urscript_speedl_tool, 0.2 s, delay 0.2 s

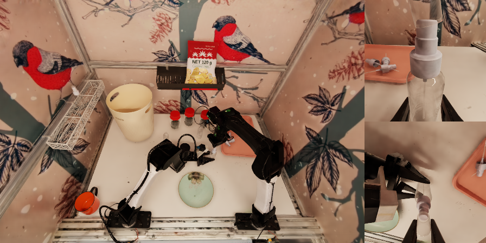R 204 752 489, -2 100 2, 88 1 47, 16. L 201 870 484, 100 5 5, 5 1 -100, 36. Camera 916, 2 75 66, 100 -3 0

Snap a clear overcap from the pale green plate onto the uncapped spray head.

speedl(in_tool([0.001, -0.002, -0.002, -0.01, 0.03, 0.00]), a=5) # right
rq_move(253) # right
speedl(in_tool([0.000, 0.000, 0.000, 0.00, 0.00, 0.00]), a=5) # left
rq_move(217) # left
